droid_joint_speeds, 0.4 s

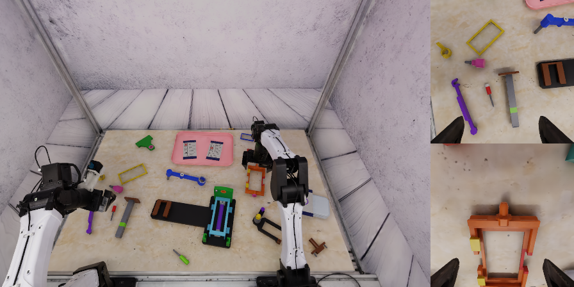R joints 7 135 117 -73 -2 17, 457 -255 52, 1 1 -100, -19 -98 -1, 88. L joints 16 58 55 -58 17 26, 250 324 195, 55 -15 -82, -26 -96 0, 77. Camera -133 -67 892, 66 0 -75, 0 -100 0

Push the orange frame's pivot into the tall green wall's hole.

[-0.01, 0.02, -0.03, 0.05, 0.00, -0.01, 0.00, 0.00, 0.00, 0.00, 0.00, -0.01, 0.00, 0.14]
